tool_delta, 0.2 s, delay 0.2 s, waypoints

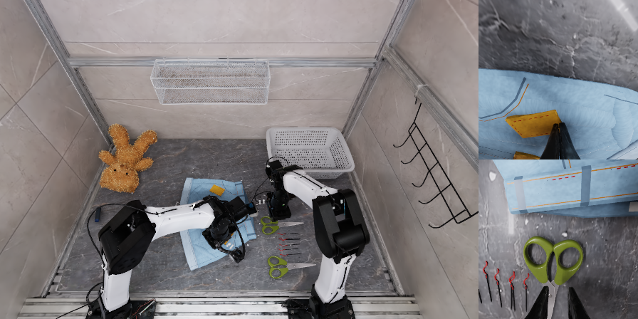R 135 832 423, -10 99 -7, -16 5 99, 21. L -64 857 348, -3 99 10, -78 4 -63, 0. Camera 883, 0 76 65, 100 -1 0

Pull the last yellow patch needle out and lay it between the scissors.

R571534498506520496501 L500500518498499501500
